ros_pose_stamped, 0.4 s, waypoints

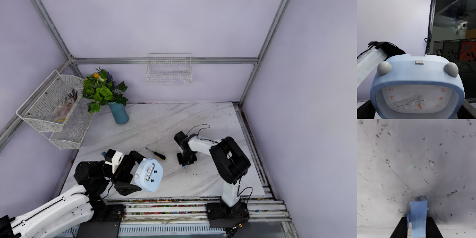R 246 -109 14, -4 10 -99, 25 -96 -11, 19. L 63 53 368, -24 -93 29, -96 28 9, 90. Camera -119 -59 882, 63 -2 -77, -2 -100 0
right_pose: {position: {x: 0.2456, y: -0.1086, z: 0.0144}, orientation: {x: -0.990, y: -0.129, z: 0.015, w: 0.052}}
right_gripper: {position: 0.0192}
left_pose: {position: {x: 0.0629, y: 0.0528, z: 0.3682}, orientation: {x: 0.386, y: -0.455, z: 0.462, w: 0.656}}
left_gripper: {position: 0.0903}

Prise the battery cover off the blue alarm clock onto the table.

right_pose: {position: {x: 0.2454, y: -0.1067, z: 0.0179}, orientation: {x: -0.990, y: -0.129, z: 0.016, w: 0.058}}
right_gripper: {position: 0.0365}
left_pose: {position: {x: 0.0629, y: 0.0528, z: 0.3682}, orientation: {x: 0.385, y: -0.455, z: 0.463, w: 0.656}}
left_gripper: {position: 0.0702}
